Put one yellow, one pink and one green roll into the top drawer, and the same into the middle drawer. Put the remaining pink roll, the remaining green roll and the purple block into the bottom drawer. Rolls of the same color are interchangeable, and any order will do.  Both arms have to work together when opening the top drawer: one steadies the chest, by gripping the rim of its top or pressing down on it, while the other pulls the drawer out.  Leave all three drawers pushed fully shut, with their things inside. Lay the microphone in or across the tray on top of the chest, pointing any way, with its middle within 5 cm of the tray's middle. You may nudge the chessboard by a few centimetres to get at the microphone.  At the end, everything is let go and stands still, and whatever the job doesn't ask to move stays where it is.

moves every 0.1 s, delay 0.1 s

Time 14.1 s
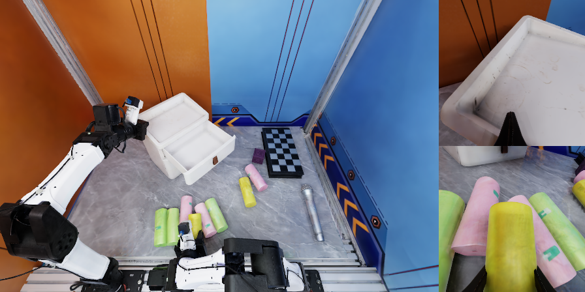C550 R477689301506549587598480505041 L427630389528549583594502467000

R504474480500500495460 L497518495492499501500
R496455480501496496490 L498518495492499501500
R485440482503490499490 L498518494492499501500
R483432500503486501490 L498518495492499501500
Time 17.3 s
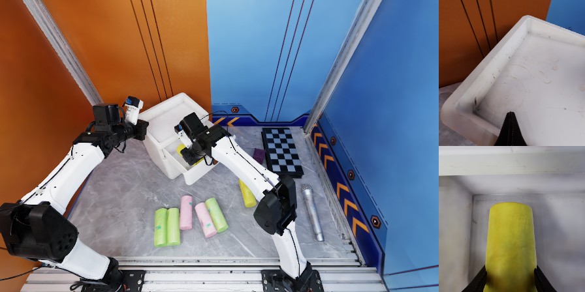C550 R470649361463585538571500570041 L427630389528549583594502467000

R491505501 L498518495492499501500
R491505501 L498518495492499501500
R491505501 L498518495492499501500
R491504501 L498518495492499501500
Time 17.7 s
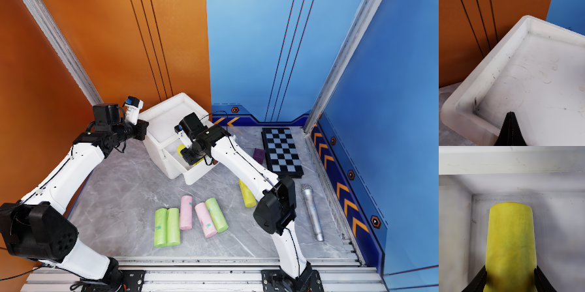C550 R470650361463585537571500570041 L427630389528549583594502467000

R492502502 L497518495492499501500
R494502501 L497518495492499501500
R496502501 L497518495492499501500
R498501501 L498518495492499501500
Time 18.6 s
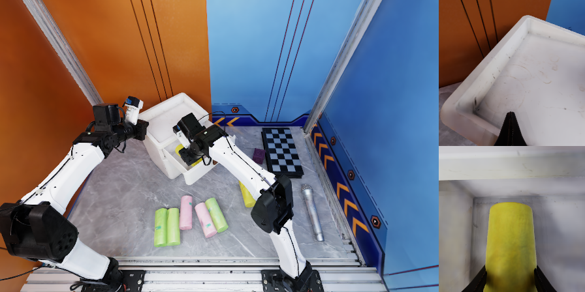C550 R468650362463585537571500570041 L427630389528549583594502467000

L498518495492499501500
L498518495492499501500
R500500499500499500515 L497518495492499501500
R500500499500499500515 L497518495492499501500
R501480501504501504513 L498518495492499501500
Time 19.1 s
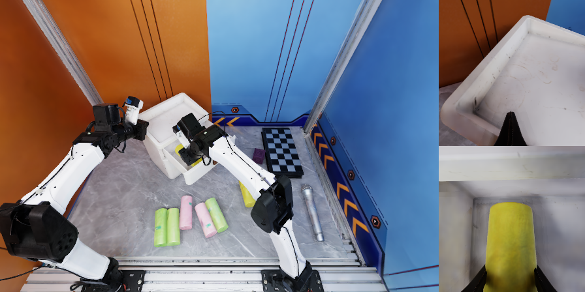C550 R468651362463585537571500570048 L427630389528549583594502467000

R501461503508503507500 L498518495492499501500
R502447499511508510500 L498518495492499501500
R503433493513512513500 L498518495492499500500
R504435470512518514500 L498518495492499501500
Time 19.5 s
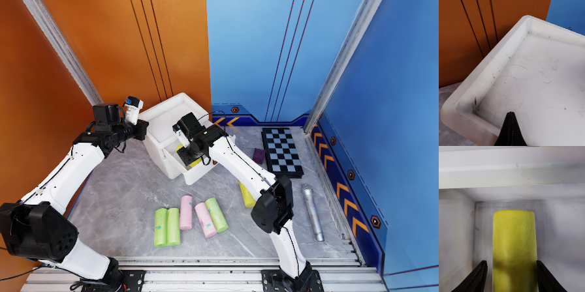C550 R467648362461583540573501569055 L427630389528549583594502467000

R507445449509523514500 L498518495492499501500
R508464430505527513500 L498518495492499501500
R507474426503529513500 L498518495492499501500
R506489434503529513500 L498518495492499501500
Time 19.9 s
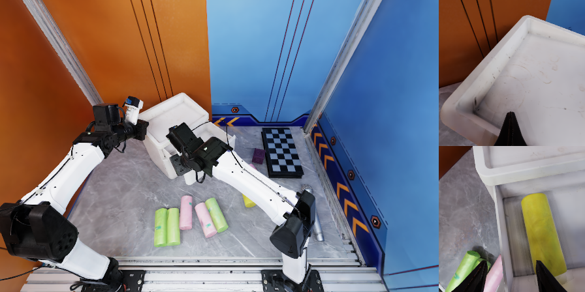C550 R466637342460577550582505557055 L427630389528549583594502467000

R507499444503529514500 L498518495492499501500
R508515467503527513500 L497518495492499501500
R507524486504525514500 L497518495492499501500
R507539500504526514500 L497518495492499501500
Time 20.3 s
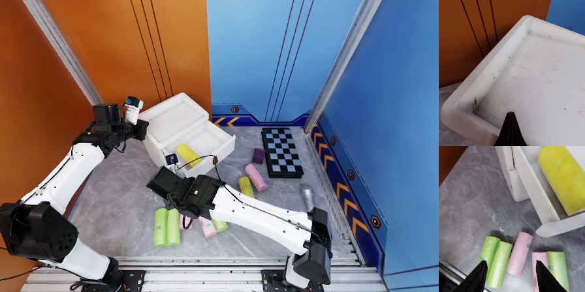C550 R464644320465576555590511541055 L427630389528549583594502467000

R508550505505528515500 L498518495492499501500
R506549503505527515500 L498518495492499501500
R502547499505525514500 L498518495492499501500
R502543498504520508500 L498518495492499501500
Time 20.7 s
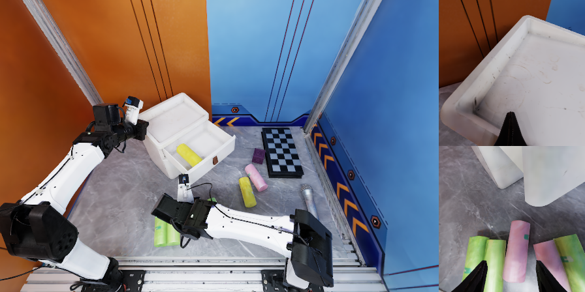C550 R467665317474575561596517521055 L427630389528549583594502467000

R505544495501514502500 L498518495492499501500
R507526498502510501500 L498518495492499501500
R507508502503507501500 L497518495492499501500
R506495506505506502500 L498518495492499501500
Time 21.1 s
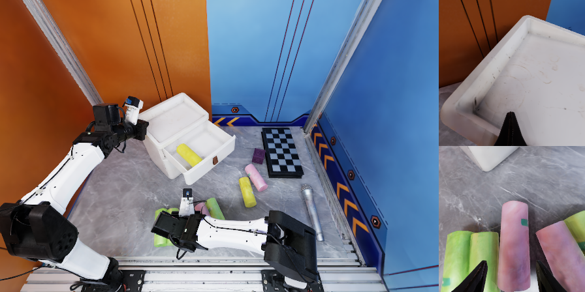C550 R466680314480576561598518510055 L427630389528549583594502467000

R506492507505504501500 L498518495492499501500
R507493506505504500500 L498518495492499501500
R508494506504503499500 L497518495492499501500
R507495505503503499500 L498518495492499501500
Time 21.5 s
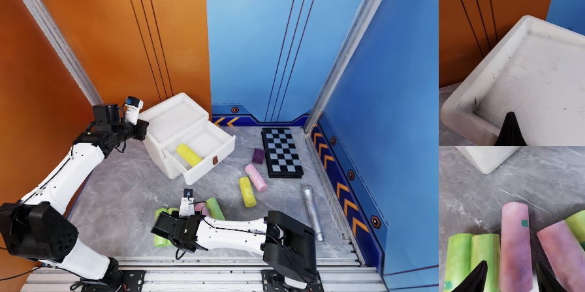C550 R466679314480575563598520507055 L427630389528549583594502467000

R506495503 L498518495492499501500
R504496502 L498518495492499501500
R504496501 L497518495492499501500
R503497500 L497518495492499501500
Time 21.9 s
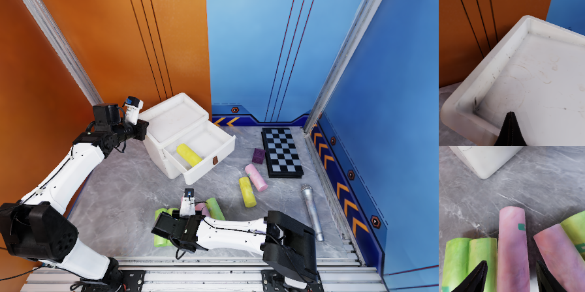C550 R467679315481573565598520506055 L427630389528549583594502467000

R502497500 L498518495492499501500
R501497500 L498518495492499501500
L498518495492499501500
L498518495492499501500
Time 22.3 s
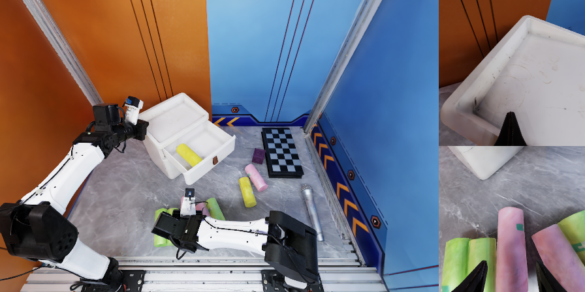C550 R468678315482573565598519506055 L427630389528549583594502467000

L498518495492499501500
L498518495492499501500
R500509487493498500500 L497518495492499501500
R501519475485497499500 L497518495492499501500
R499519474485496499500 L498518495492499501500
